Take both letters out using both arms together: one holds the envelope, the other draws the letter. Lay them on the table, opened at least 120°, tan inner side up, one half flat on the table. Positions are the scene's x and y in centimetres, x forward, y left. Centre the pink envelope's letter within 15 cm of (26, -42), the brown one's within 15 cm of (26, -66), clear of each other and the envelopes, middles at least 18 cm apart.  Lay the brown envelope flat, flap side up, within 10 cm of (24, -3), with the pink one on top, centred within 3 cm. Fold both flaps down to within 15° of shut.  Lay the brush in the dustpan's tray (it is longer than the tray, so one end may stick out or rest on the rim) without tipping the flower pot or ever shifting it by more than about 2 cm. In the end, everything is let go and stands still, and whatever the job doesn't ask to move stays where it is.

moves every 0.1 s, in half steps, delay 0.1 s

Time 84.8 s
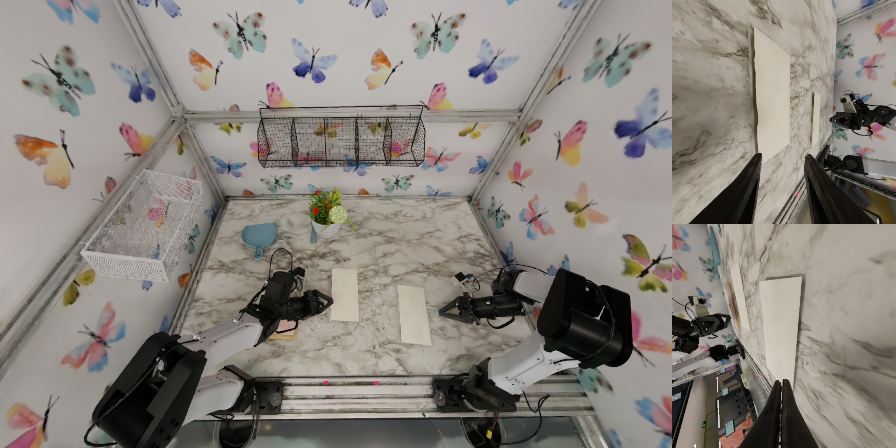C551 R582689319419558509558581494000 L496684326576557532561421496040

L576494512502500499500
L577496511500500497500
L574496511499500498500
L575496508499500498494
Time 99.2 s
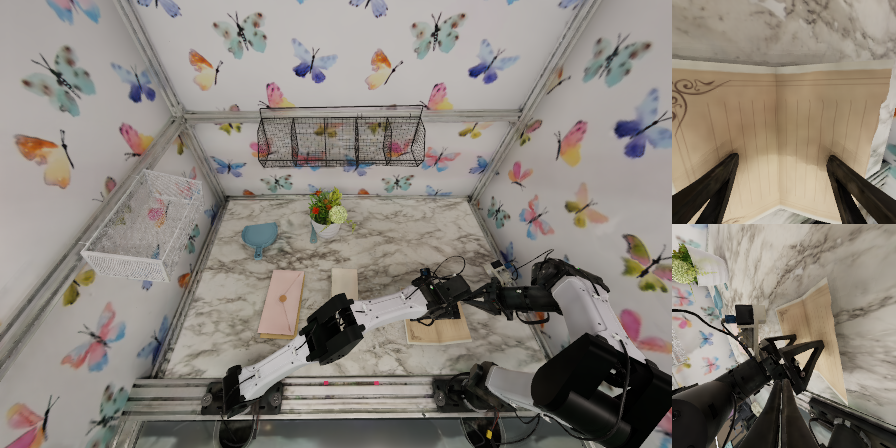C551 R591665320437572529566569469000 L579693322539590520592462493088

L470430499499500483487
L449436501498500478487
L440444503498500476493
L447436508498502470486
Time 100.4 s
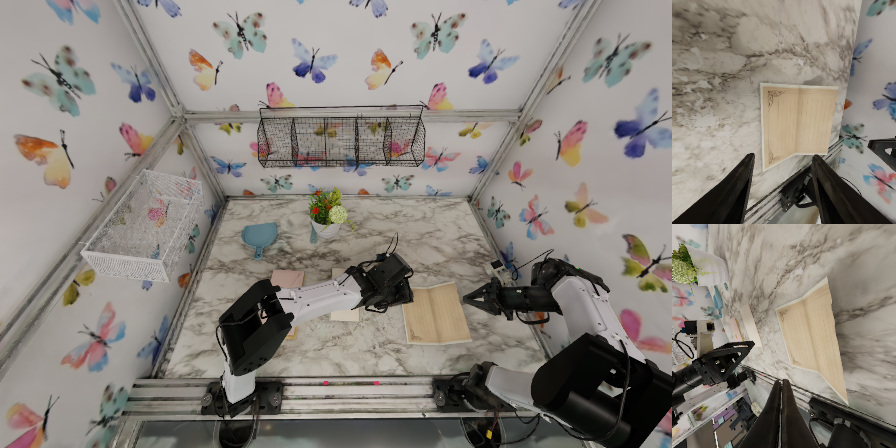C551 R591665320438572529566569469000 L549676327560578519580440498055

R471504512500496500500 L441504510504506483495
R443506522501494502500 L441504513504506483495
R424510527501492504500 L439510512503506485500
R418514530499494508500 L437512512501508486495
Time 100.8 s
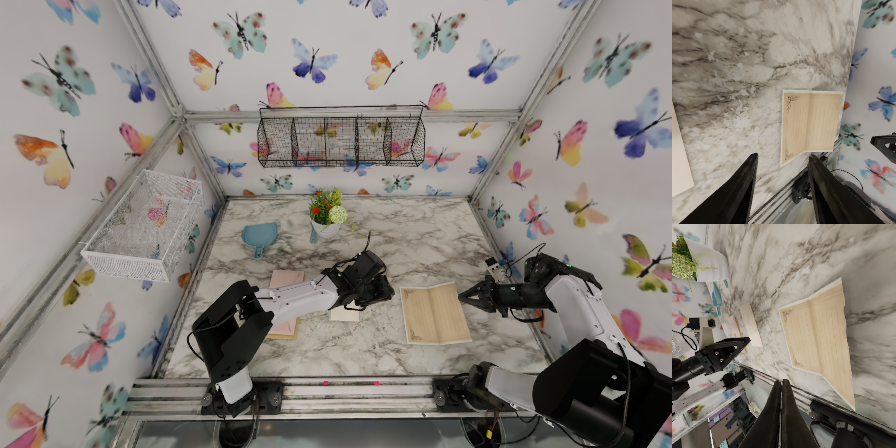C551 R585665322437573527569568475000 L536678330564574519576435499049

R420516536498498510500 L435512510503508485495
R420514538499498508500 L437512506504508486500
R418512540501500510500 L436512504504510486495
R418510543502500509500 L437512506503510485496
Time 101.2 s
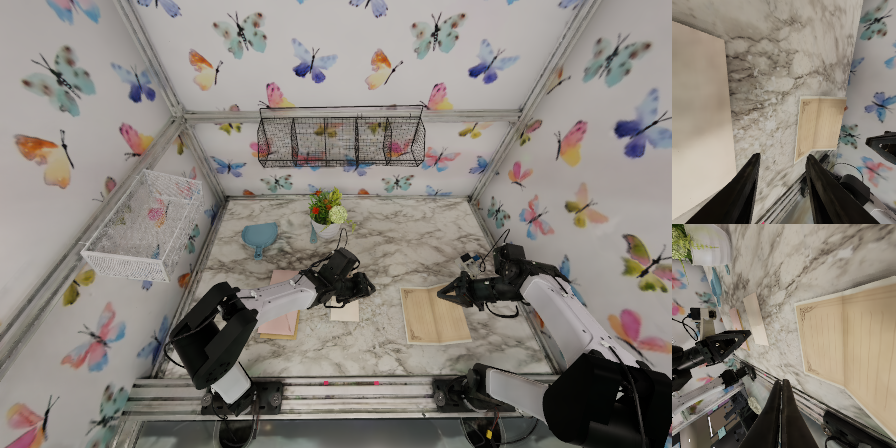C551 R573667325434572522569569478000 L525680333567572520573432500043

R421510543502500509500 L437512506503510485500
R420514541502500509500 L433514504501510486495
R420524541499498508500 L433514501503512487495
R427530538498498507500 L439512499504512486500
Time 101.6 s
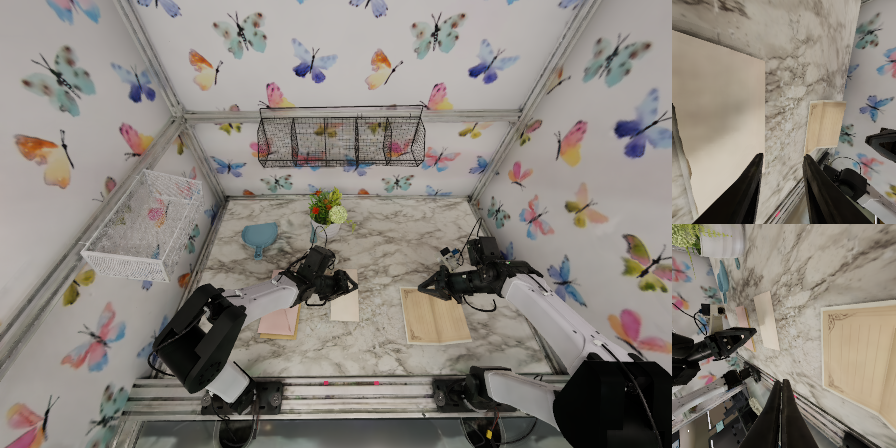C551 R560667329431570520567572482000 L512682337570568520569428501037

R432536537498498507500 L436514499504512486495
R435540534501498507500 L433516498501512486495
R438540529501496507500 L438514497503512487500
R440546525501494507500 L436516496501512486495
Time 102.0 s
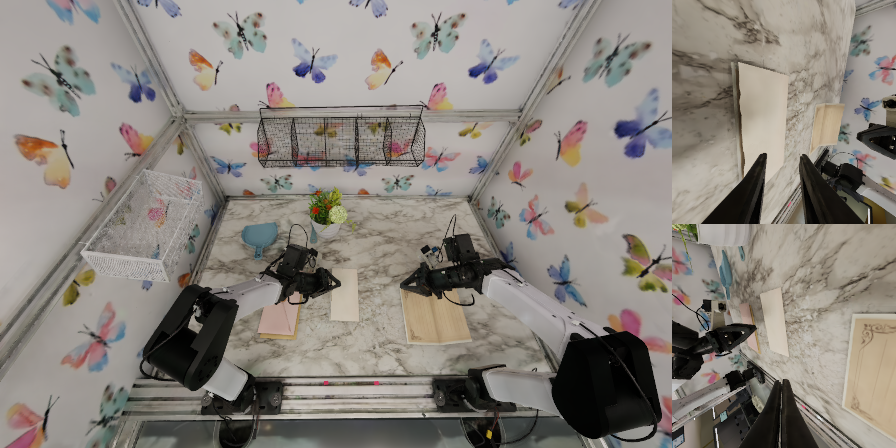C551 R549671333428567516565574484000 L500684341574564521566424501031

R441548523504494507500 L434524490500514487495
R445550518505494509500 L437528487495514488500
R442552515503492510500 L464530478494514492500
R443550514505492512500 L491528468491514495500
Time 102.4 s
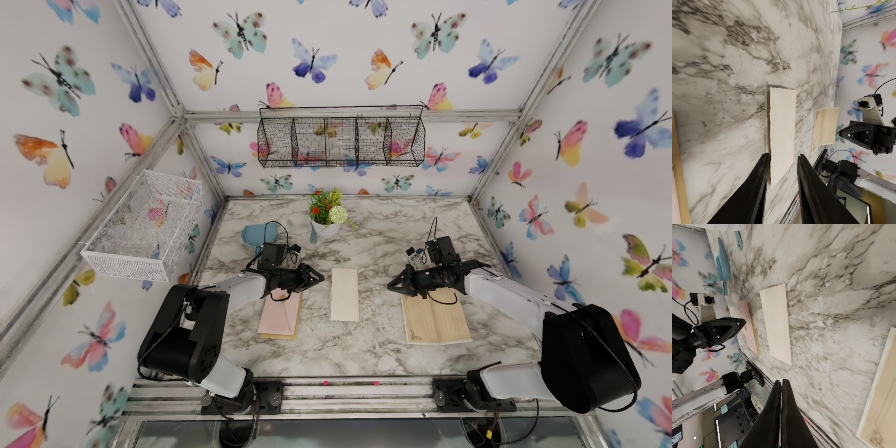C551 R541677335425565513564576487000 L487684345577559524562421498027

R445546512505490512500 L507520468491514495500
R460532508505492509500 L510518471491510495500
R465526508505494509500 L509518474492508496500
R467524507505494509500 L509520477492508496500
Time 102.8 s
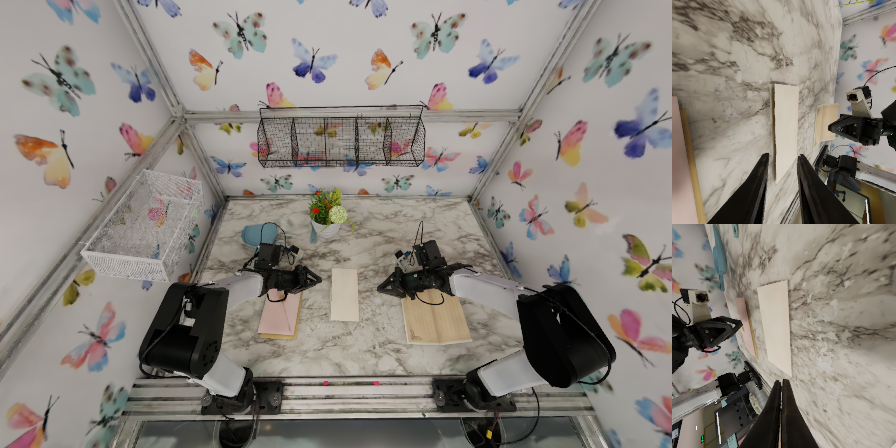C551 R535683336423563510562578490000 L486685344578559522561421496027

R467528501502494509500 L506520479490506498500
R469530497501494507500 L504516483493504498500
R473526496500494506500 L504508489
R475524498500494506500 L502502493
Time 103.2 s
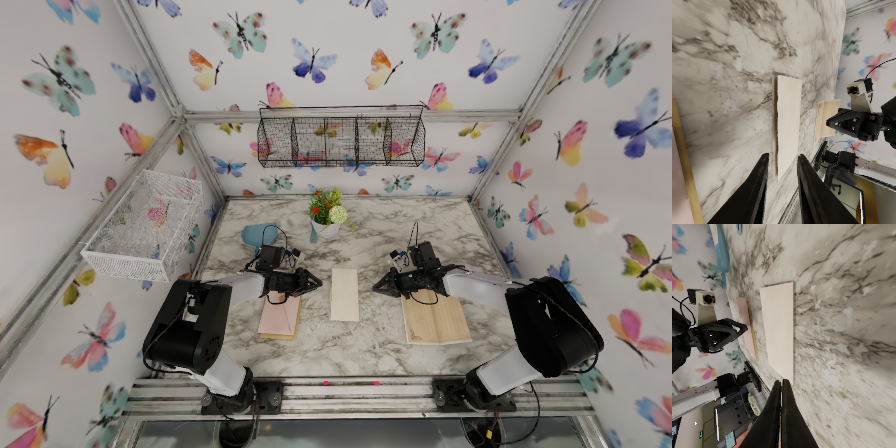C551 R531685337421561510560579493000 L487687341579558517559420498027

R476524497500494506500
R475524498500494506500 L500496503
R477520498500496506500 L498496504
R482516497500496506500 L500496503
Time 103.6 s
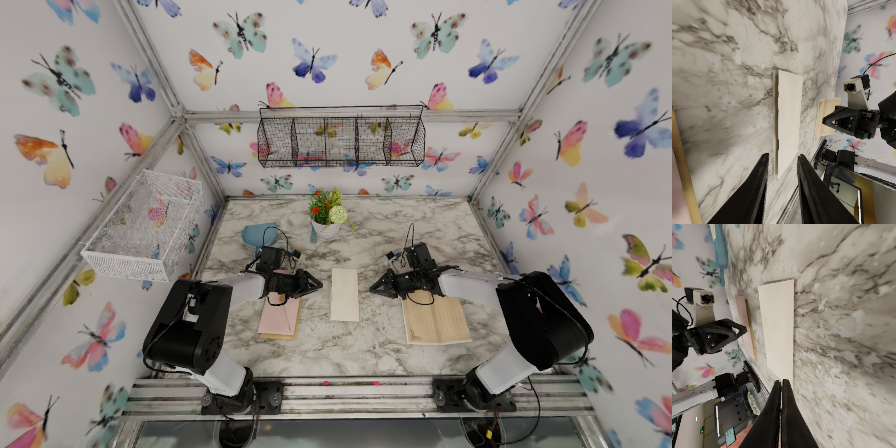C551 R530688337420560508560580494000 L487688340580558517559419498027

R487510497 L500496503
R489510496 L500496503
R489512496 L500498503
R489512496 L500498503
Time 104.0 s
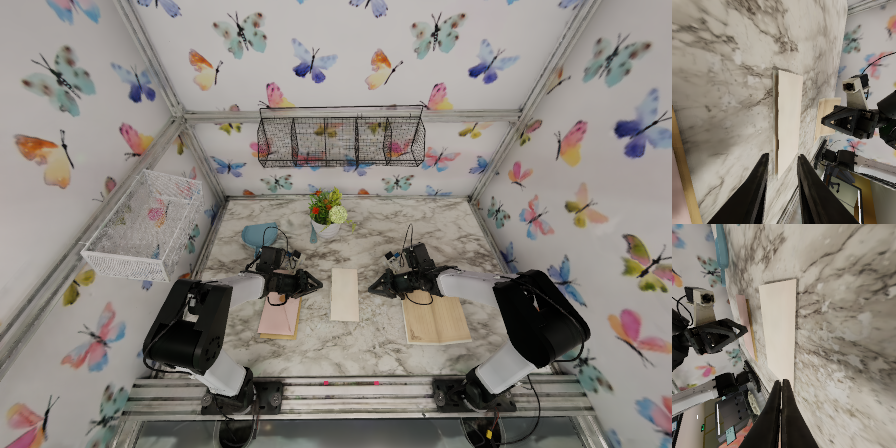C551 R529688337420559508559581494000 L487688340580558517559419498027

R491512495 L500498503
R495508494
R499504496
hold
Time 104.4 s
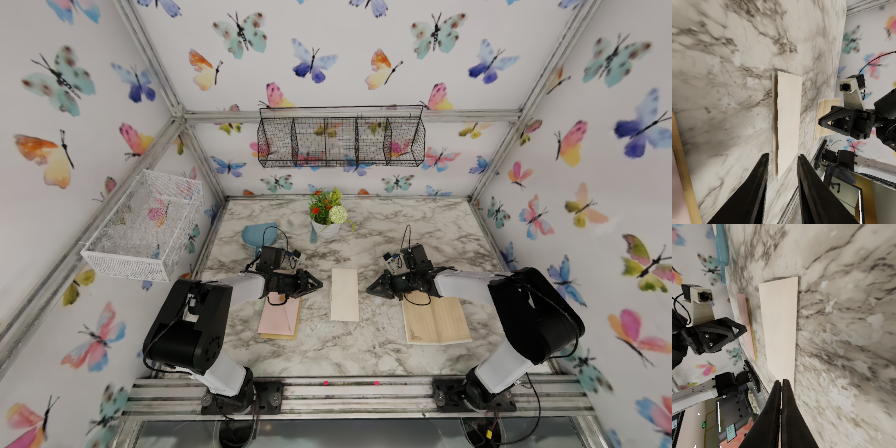C551 R528689337419558507558581495000 L487687341580558517559419498027

hold
hold
R497518500 L507514502
R494534502499498498500 L516530500498496501500
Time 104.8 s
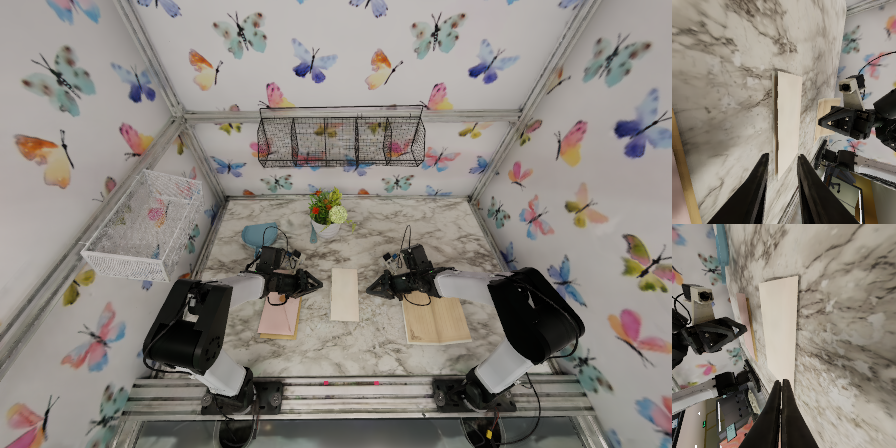C551 R528689337419558507558582495000 L487688341580558517559419497027

R490546503 L521544500
R488546507502496499500 L523558502497494503500
R488542510506496500500 L521560509500492503500
R486538514507496502500 L522556510501490502500
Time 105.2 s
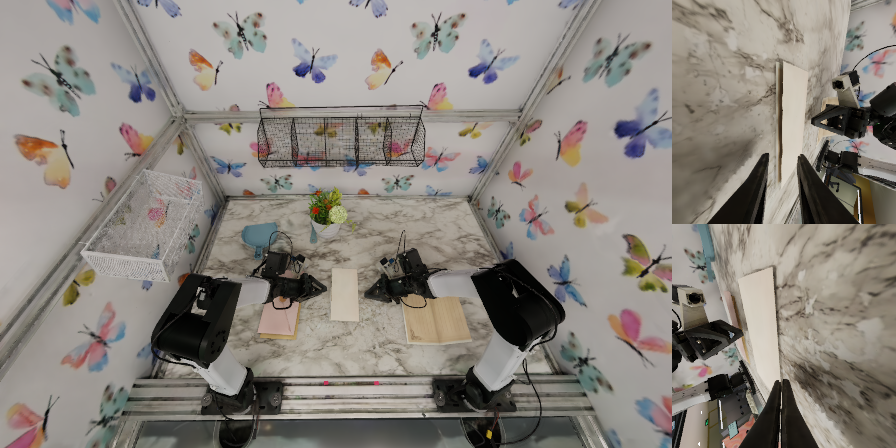C551 R526697337420559504559580493000 L491693339580558516559419499027

R489522515508496504500 L528538515504492502500
R493514511507498499500 L536524514504492502500
R501514507503500495500 L538526508500492506500
R504514505501502492500 L537526503495492507500
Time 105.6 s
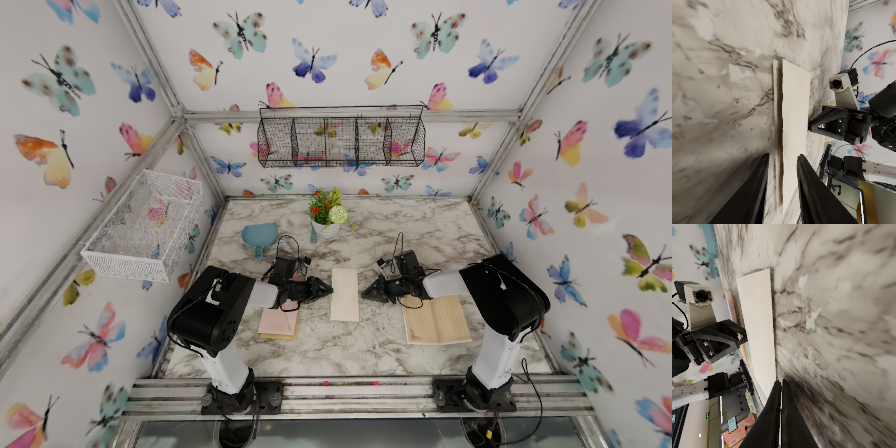C551 R524699338417555503555583496000 L497696340581556519557418496026

R505514506501502492500 L534524503494492508500
R505514506501502492500 L532522504492492506500
R504514505501502492500 L528516505492492506500
R504512502500500494500 L531510506492494506500
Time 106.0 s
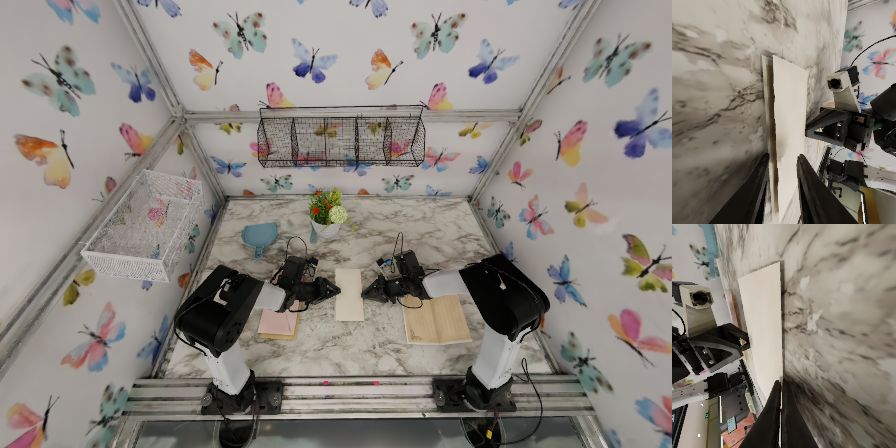C551 R524699338417555503555583497000 L502696340580556521558418497026

R504512502500500494500 L541506502495498507500
R503512500499500493500 L544502497495500507500
R504514499499500493500 L547510494495500512505
R505512496498502494500 L541516505494494518505
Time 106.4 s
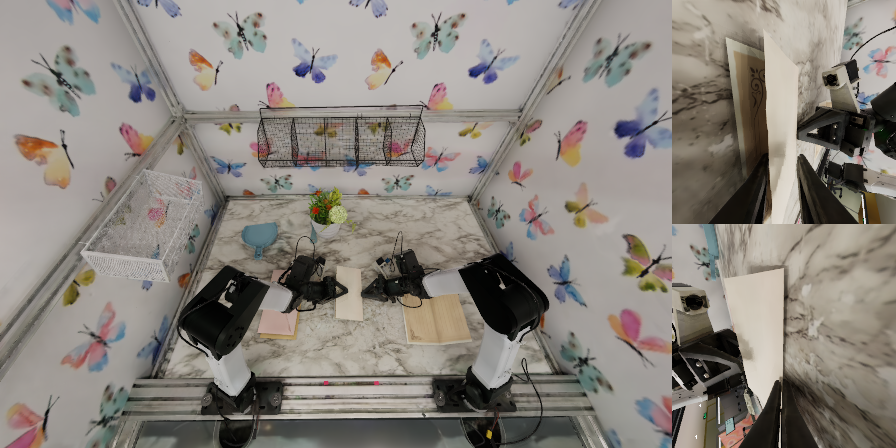C551 R524699338417555504555583498000 L509695338580557519558419496027

R509512498498502494500 L541514515497492521507
R509512498498502494500 L541518515498492523505
R509512498498502494500 L527522514497492524500
R509512498496504495500 L515526511497492524500
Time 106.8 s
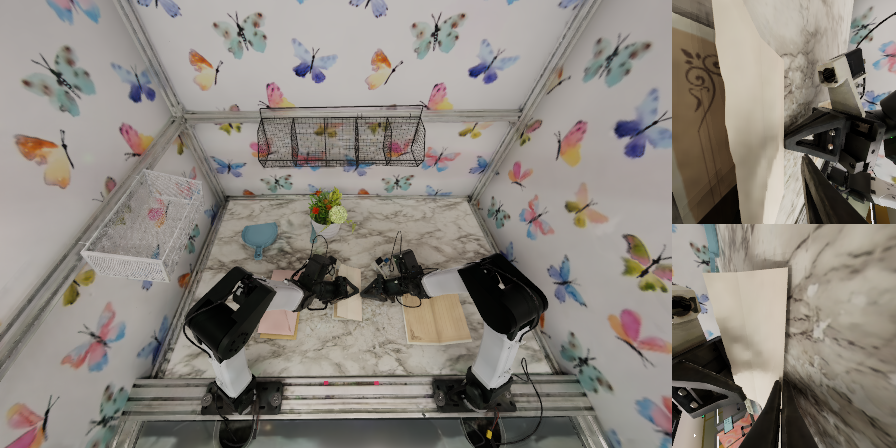C551 R523699338417555504555583499000 L517694338576562519563423495035

R509512498495504494500 L501512510494492515500
R509512498495504494500 L499494511497494505500
R507512496495504494500 L496478511499494496500
R509512498495504494500 L493466511499496490500
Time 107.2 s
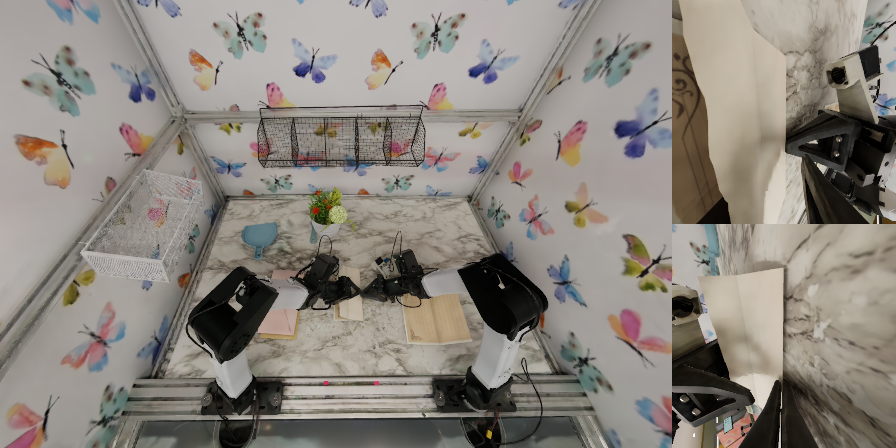C551 R523699338417555503555583499000 L518695338572566519568426498035

R509512498496504495500 L466464510500498487500
R509510498496504495500 L435468510500498487500
R509510498496504495500 L443484506501498492500
R507506496496504495500 L444490502502502493500
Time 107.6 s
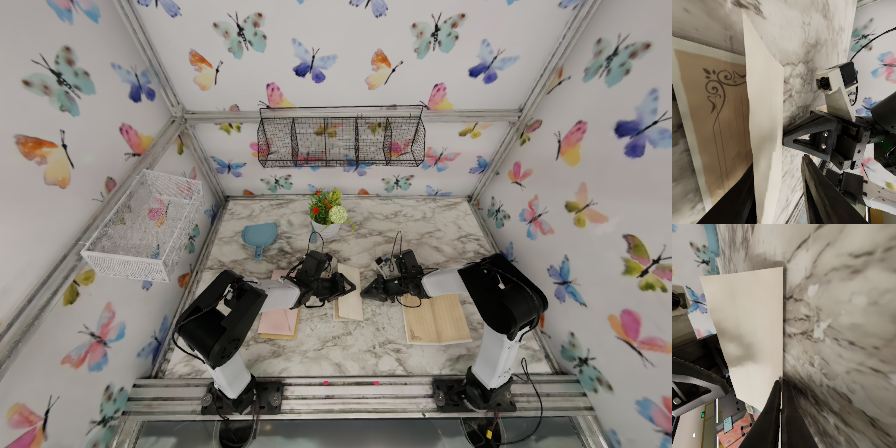C551 R523699338417555503555583499000 L512691340575562521563423501035

R507504496496504495500 L452494499502506493500
R509500498496504495500 L448494497502506493500
R509500498496504495500 L457492499502506496500
R509496498496504495500 L468496496504508499500
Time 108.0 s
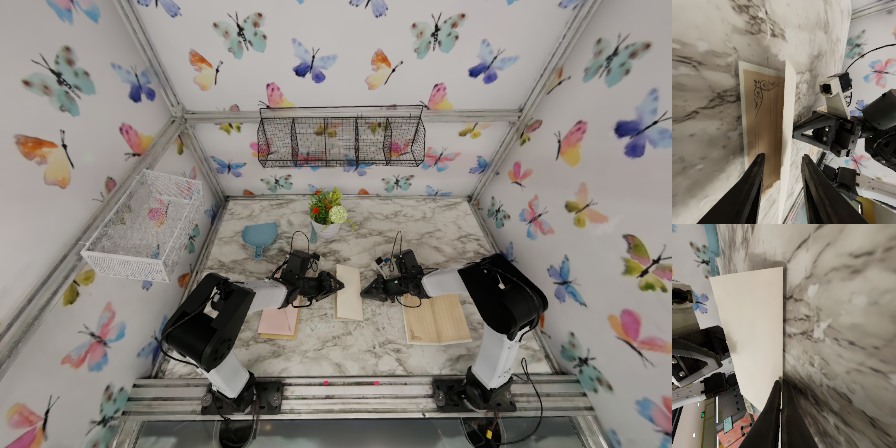C551 R523699338417555503556583499000 L503690341577560522561420503035

R509494498496504495500 L474502493503508500500
R509494498498504494500 L471506496501506502500
R509492498499504496500 L473508496
R507492499 L476506497
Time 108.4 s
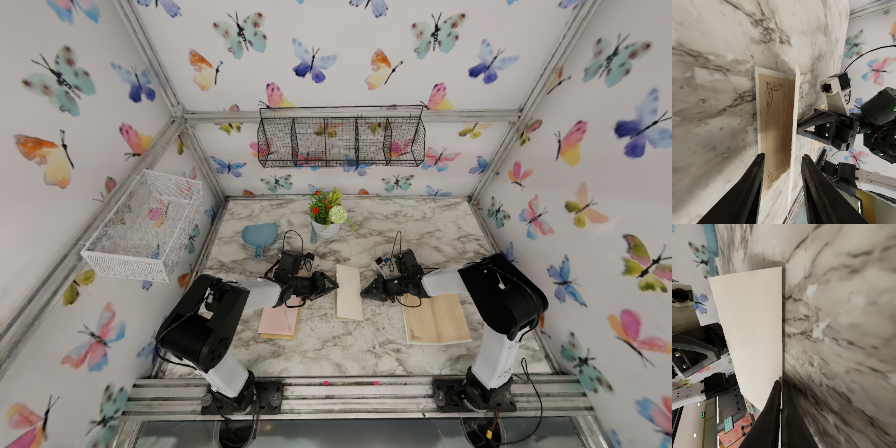C551 R524699338417556503556583499000 L499690341578559521560420501035

R506490498 L479506494
R506488498 L479506494501504504500
R506488498 L478506495
R506488498 L483504496
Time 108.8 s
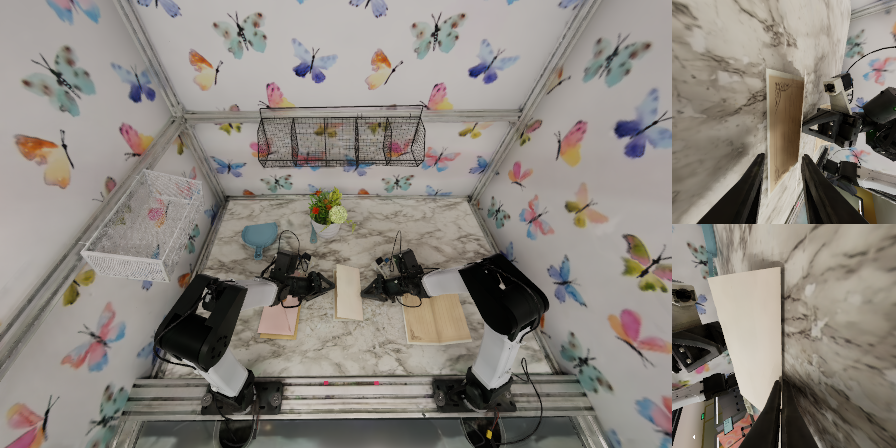C551 R524699338418557504557582498000 L496691341578560520561421501035

R504488499 L487502497
R504488499 L493500495
R503488497 L495500497
R502488499 L495500497
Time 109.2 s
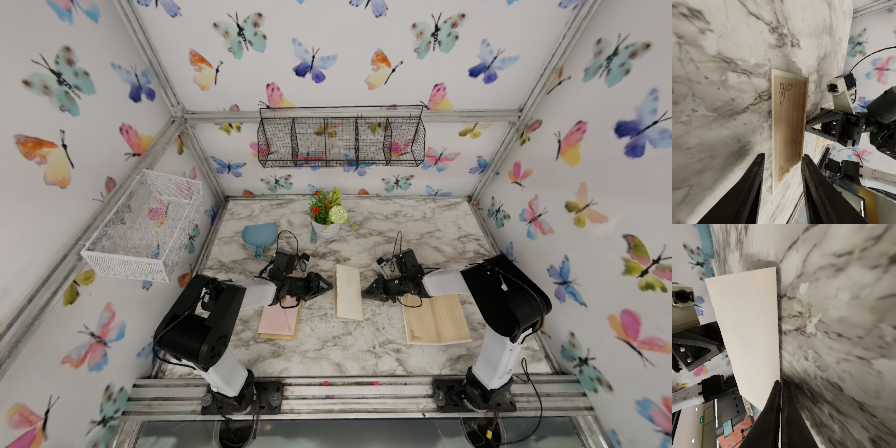C551 R525699338419559504559581497000 L495691341577560520561421500035

R499490498 L495500497
R496490501 L496500498
R496490501
R497490503
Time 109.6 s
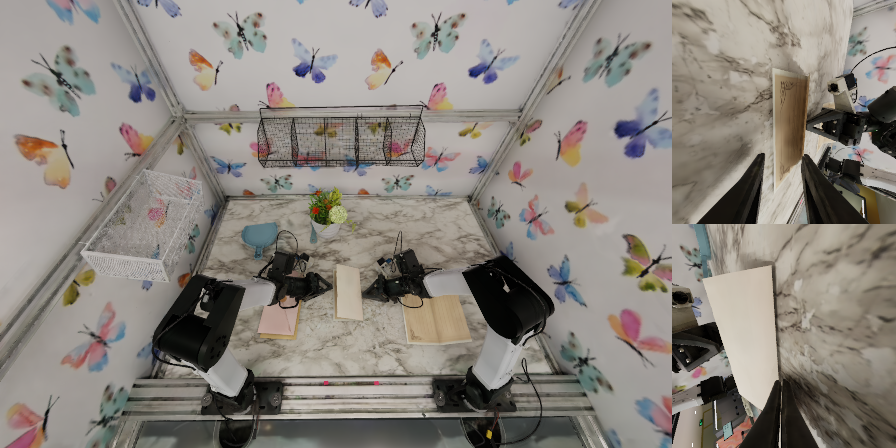C551 R525699338420560504560580496000 L494692340577560520561421500035

R497492503
R494492502
R494492502
R494492502
R495492504
R495492504
R495492504
R495492504
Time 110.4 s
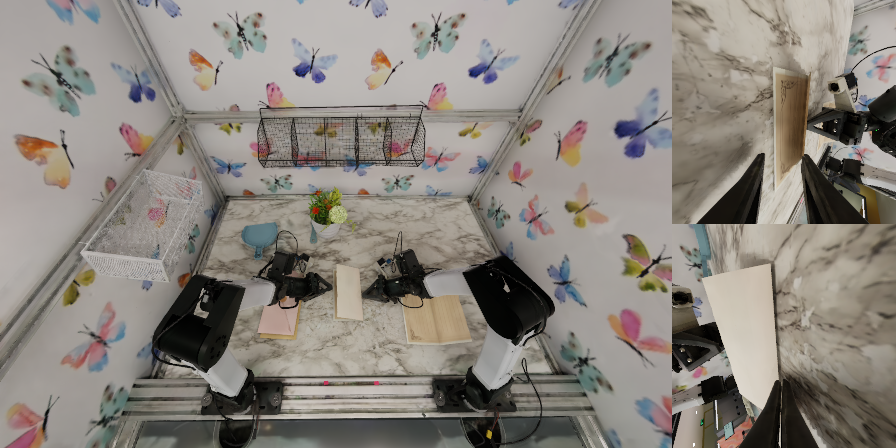C551 R525699338420560504559580495000 L494692340577560519561421500035

R495494504
R497494505
R498496504
R500496503
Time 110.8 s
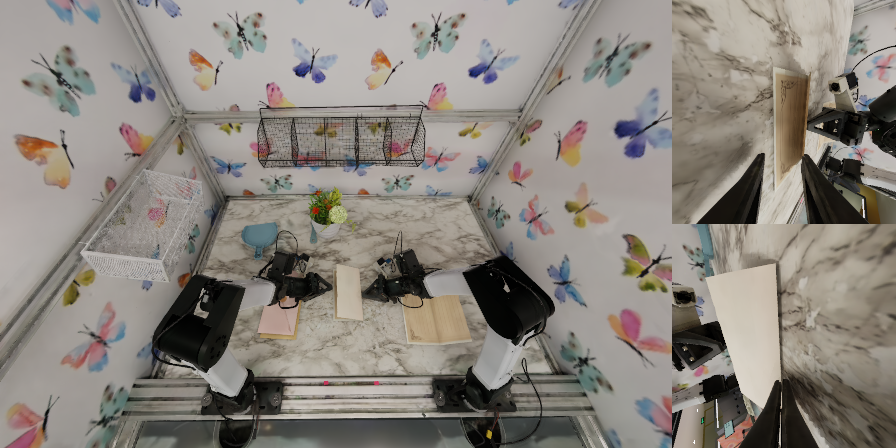C551 R525699338419559504558581496000 L494692340577560519561421500035

hold
hold
L494508502500498500483
L490516503500496500483
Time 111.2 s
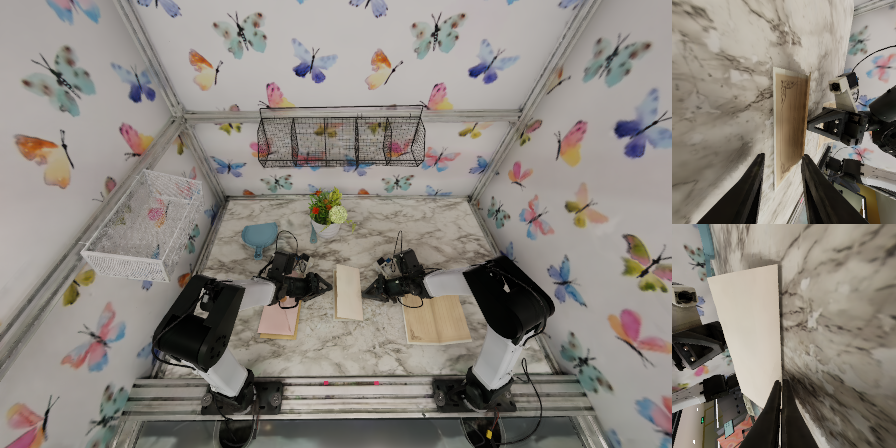C551 R525698338419558504558581496000 L494692340577560520561421500032

L487524503500494500472
L486534502500494500481
R498504501 L514530498498496501495
R498508501 L541524499
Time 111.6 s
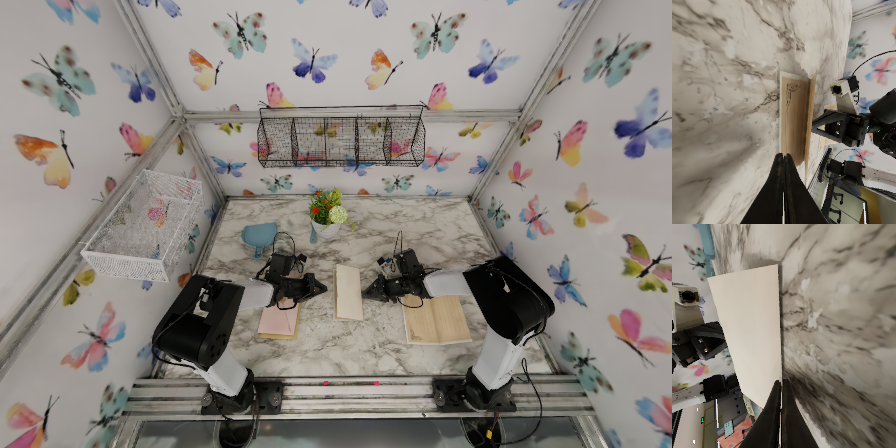C551 R525698338419558504558581497000 L493693341577560522561421500000

R498514501 L562518503500496506500
R500520500 L572518505499496508500
R502522499 L568520513499492511500
R503524495 L568516522500490513500
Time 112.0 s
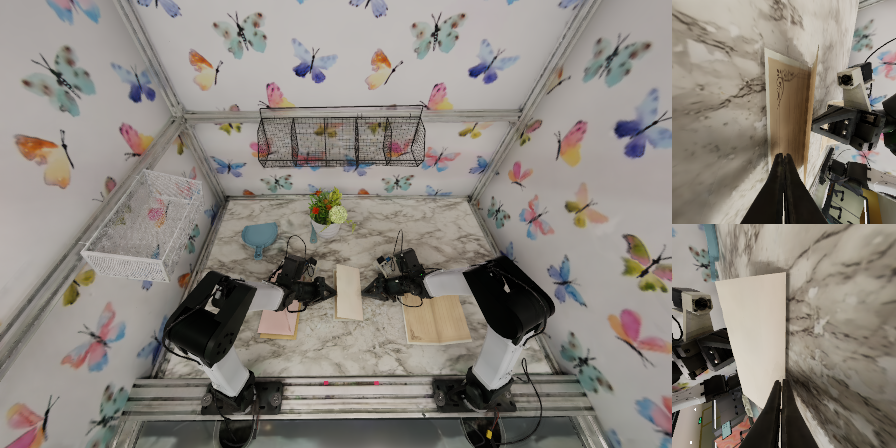C551 R524698339418557506557582499000 L502695338577561519563422499000

R504524492492500496500 L561518522503490513500
R505526491492500496500 L552524522502488514500
R505526491492500496500 L530534520500488513500
R505526491492500496500 L515540518499490511500
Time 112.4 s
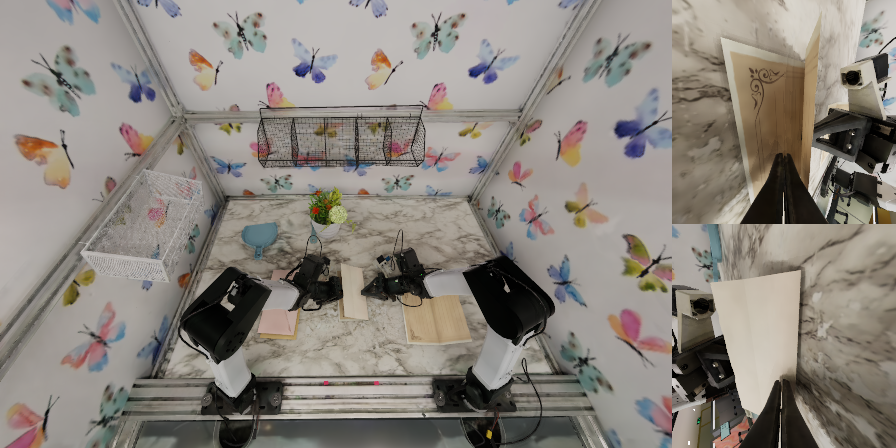C551 R524697339418557506557582499000 L512696339573565520567425499000

R504524492492500496500 L506542516501492510500
R504520492493500495500 L507540515502492509500
R516492497495498494500 L502536512499492508514
R527464501495496494500 L499536508498492510508
